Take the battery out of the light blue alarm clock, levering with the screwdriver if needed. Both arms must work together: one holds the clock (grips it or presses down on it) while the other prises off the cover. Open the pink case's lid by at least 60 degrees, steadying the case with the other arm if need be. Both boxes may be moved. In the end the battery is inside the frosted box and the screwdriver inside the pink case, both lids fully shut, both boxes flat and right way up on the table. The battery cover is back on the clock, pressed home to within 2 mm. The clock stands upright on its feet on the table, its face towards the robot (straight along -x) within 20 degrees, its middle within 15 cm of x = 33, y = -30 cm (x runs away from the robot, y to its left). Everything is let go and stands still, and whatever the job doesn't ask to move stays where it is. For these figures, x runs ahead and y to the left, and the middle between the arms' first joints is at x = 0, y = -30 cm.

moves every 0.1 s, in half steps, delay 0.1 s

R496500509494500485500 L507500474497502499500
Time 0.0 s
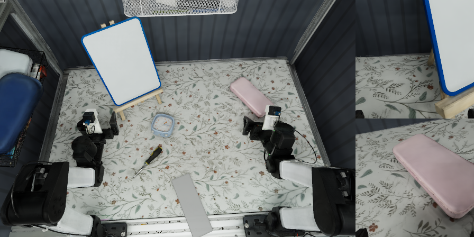C563 R575689347491542590599517502089 L422676346496511599600504503089

R492502520490498469500 L511498449495502498500
R488498529487496455500 L528500442484506495500
R491490539488496447500 L539496454480508492500
R496498536484498445500 L556510473468512490500
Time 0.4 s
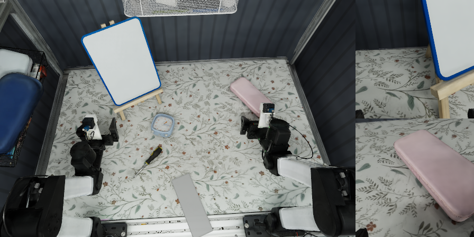C563 R572689350495547588600502505089 L425674339499514599600503501089

R498506530481500442500 L560538477454512490500
R499510528480500441495 L563550482443512491500
R499508528482500440495 L563546487442510492500
R502504529482500440495 L562544485441508495500
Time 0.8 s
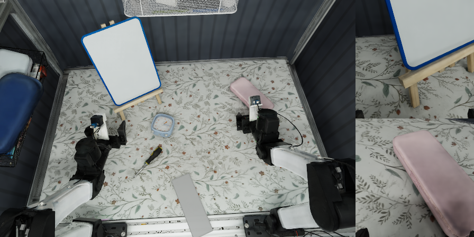C563 R570690355506554584597476509085 L437676337509534594600498491089

R502500530483500441500 L562546481440508498500
R502496530483500441500 L562546476439506500500
R501496531483500441500 L560544477443506503500
R500498530483500441500 L559544475442506506500
